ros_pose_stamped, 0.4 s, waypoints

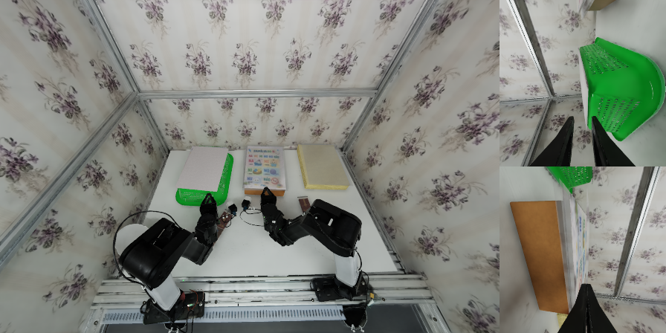R 392 -76 103, 99 -5 -9, 9 1 100, 2. L 369 183 115, 99 7 -9, -9 3 -100, 23. Camera -40 43 786, 65 -6 -76, -10 -99 0
right_pose: {position: {x: 0.3918, y: -0.0761, z: 0.1027}, orientation: {x: 0.533, y: 0.512, z: 0.460, w: 0.492}}
right_gripper: {position: 0.0018}
left_pose: {position: {x: 0.3688, y: 0.1834, z: 0.1146}, orientation: {x: -0.530, y: 0.513, z: -0.451, w: 0.503}}
left_gripper: {position: 0.0231}

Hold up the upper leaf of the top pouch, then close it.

right_pose: {position: {x: 0.3920, y: -0.0759, z: 0.1034}, orientation: {x: 0.533, y: 0.511, z: 0.461, w: 0.492}}
right_gripper: {position: 0.0150}
left_pose: {position: {x: 0.3690, y: 0.1836, z: 0.1144}, orientation: {x: -0.530, y: 0.513, z: -0.451, w: 0.503}}
left_gripper: {position: 0.0238}
